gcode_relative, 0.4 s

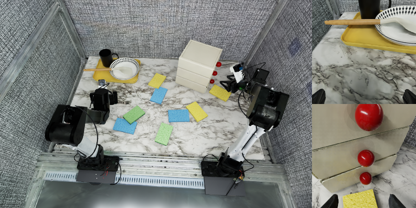R 476 -361 129, 68 61 -41, 67 -74 0, 60. L 376 335 92, 87 27 -42, 24 -96 -13, 93. Camera -200 6 900, 54 3 -84, 5 -100 0

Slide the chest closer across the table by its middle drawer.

T1 G91 G1 X18.2 Y6.9 Z-4.3 A-0.4 B0.1 C6.8 S60.2
